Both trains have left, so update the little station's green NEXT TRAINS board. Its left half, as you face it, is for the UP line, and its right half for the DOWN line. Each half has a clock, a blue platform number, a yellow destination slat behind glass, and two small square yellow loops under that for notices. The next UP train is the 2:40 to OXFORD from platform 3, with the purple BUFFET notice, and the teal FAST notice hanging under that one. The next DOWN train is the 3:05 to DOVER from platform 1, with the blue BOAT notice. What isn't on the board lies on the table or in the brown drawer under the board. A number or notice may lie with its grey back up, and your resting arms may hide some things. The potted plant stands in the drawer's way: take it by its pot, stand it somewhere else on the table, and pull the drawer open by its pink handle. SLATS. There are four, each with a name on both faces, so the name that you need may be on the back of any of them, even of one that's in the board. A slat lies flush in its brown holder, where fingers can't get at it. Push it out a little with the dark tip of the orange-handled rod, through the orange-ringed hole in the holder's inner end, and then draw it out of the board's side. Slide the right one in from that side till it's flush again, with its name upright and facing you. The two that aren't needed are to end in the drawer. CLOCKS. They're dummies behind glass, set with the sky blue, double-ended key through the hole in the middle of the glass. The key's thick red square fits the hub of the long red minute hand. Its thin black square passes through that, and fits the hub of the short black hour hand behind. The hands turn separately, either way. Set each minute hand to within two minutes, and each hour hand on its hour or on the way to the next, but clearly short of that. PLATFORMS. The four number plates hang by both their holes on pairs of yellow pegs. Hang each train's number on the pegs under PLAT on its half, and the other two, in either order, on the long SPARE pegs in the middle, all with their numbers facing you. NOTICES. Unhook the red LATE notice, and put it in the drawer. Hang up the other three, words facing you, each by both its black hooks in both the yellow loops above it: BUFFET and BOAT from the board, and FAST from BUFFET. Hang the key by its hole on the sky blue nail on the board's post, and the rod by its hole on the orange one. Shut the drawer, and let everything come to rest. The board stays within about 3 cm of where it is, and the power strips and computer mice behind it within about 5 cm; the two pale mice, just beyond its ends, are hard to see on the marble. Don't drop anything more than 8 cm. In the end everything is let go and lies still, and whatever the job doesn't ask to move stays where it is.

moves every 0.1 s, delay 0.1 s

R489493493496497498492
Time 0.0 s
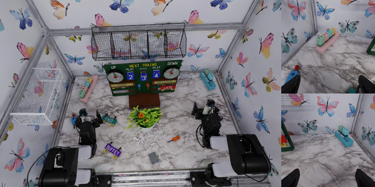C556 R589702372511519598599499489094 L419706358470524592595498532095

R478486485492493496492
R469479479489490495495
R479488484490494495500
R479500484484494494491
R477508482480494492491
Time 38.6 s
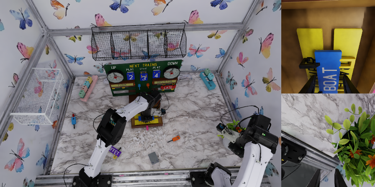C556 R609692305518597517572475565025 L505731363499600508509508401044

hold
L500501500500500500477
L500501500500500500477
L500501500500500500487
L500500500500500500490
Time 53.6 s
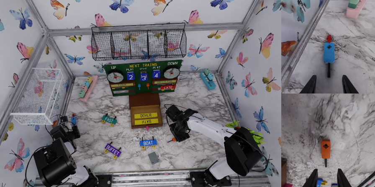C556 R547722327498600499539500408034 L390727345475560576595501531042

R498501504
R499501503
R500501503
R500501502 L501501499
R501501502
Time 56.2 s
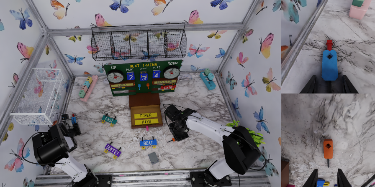C556 R547722328499600500537501407034 L387734354477558578596499529042

L499501504
L499501504
L499501504
L499501503
hold
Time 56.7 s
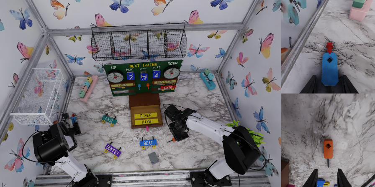C556 R547722328499600500537501407034 L386734355476557578596499530042

hold
hold
L501501500499500500473
L501501499499500500473
L501501499500500500485
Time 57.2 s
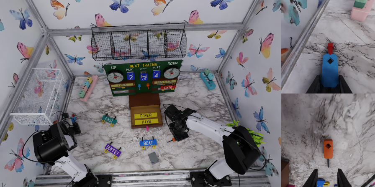C556 R547722328499600500537501407034 L386734355475557578595500530027

L502501499500500500489
L501501499500500500489
L501501499500500500489
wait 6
R502510501
R504518501
R505520501
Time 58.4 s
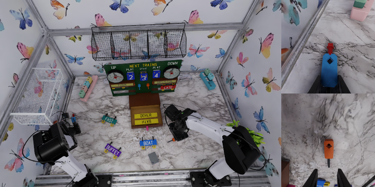C556 R546723329499600500537501407034 L386734355475557578595500530026

R504520500
R503516503
R503515503
R503513502
R502512501
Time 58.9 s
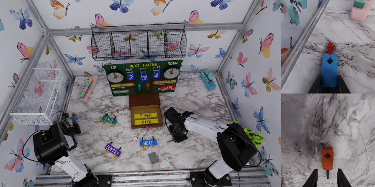C556 R547730329499600500537500407034 L386734355475557578595500530026

R502511501
R503509500
R503509500
R503510499
R504509499
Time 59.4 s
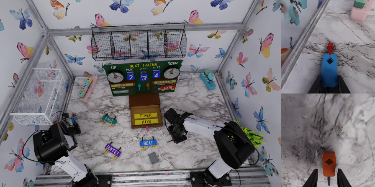C556 R547733329498600501537501407034 L386734355475557578595500530026

R504506498
R504503499
R504502499
R504502498
R504502498
R503502498
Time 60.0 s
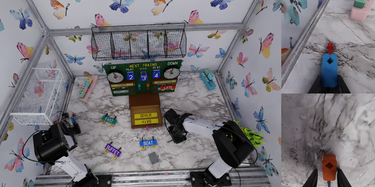C556 R547735329498600501537501407034 L386734355475557578595500530026

R502501499
hold
hold
R500500500500501500475
R500500500500501500475
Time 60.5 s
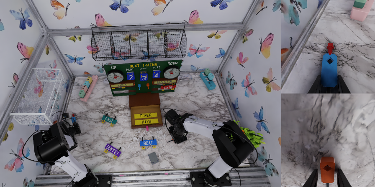C556 R548735329499600500537500407028 L386734355475557578595500530026

R500500500500501500487
R500500500500501500490
R500500500500501500490
R500500500500501500490
hold
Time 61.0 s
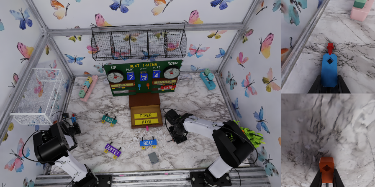C556 R548735329499600500537500407019 L386734355475557578595500530026

hold
hold
hold
R500491500 L501491500
R500482500 L501482500
R497465506503500501490 L508467502501503500490
